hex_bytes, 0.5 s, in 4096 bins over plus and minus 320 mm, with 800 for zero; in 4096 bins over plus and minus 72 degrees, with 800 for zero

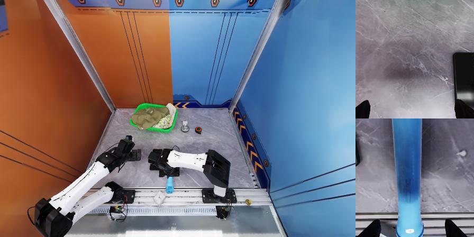R -54 817 239, 4 100 -2, 100 -4 3, 73. L -300 762 354, 0 83 56, 100 0 0, 93. Camera 892, -1 76 65, 100 1 0

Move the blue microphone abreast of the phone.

8037FC8EF8088038023C0800800800800800800002
